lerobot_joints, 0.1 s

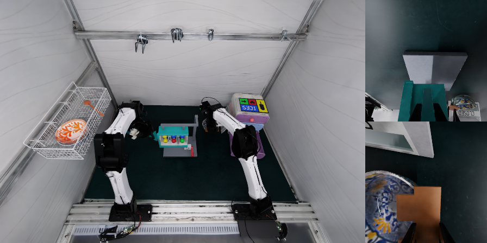R joints 23 139 126 -69 18 110, 480 -153 67, 23 -23 -95, -97 -7 -22, 25. L joints -2 111 97 -76 25 -92, 364 227 144, -2 -42 -91, 100 0 -2, 10. Camera -125 64 865, 64 -2 -76, -1 -100 1
{"right_j1.pos": 23.5, "right_j2.pos": 139.2, "right_j3.pos": 125.9, "right_j4.pos": -69.5, "right_j5.pos": 17.6, "right_j6.pos": 109.7, "right_grip.pos": 28, "left_j1.pos": -2.0, "left_j2.pos": 110.8, "left_j3.pos": 97.2, "left_j4.pos": -76.5, "left_j5.pos": 24.6, "left_j6.pos": -91.7, "left_grip.pos": 11}

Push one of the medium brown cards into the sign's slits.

{"right_j1.pos": 23.5, "right_j2.pos": 138.2, "right_j3.pos": 124.4, "right_j4.pos": -68.3, "right_j5.pos": 17.8, "right_j6.pos": 109.3, "right_grip.pos": 22, "left_j1.pos": -2.0, "left_j2.pos": 110.8, "left_j3.pos": 97.2, "left_j4.pos": -76.5, "left_j5.pos": 24.6, "left_j6.pos": -91.7, "left_grip.pos": 0}
